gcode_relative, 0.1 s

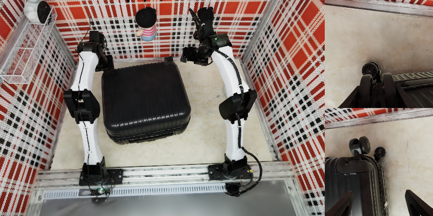R 488 -138 261, 44 32 -84, 7 -95 -32, 79. L 531 291 185, 42 1 -91, 10 -99 3, 45. Camera -166 17 930, 50 -1 -86, -4 -100 -1

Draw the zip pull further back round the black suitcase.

T1 G91 G1 X-0.9 Y1.2 Z0.1 A0.0 B0.0 C0.2 S79.8
T2 G91 G1 X0.0 Y0.0 Z0.0 A0.0 B0.0 C0.0 S0.8
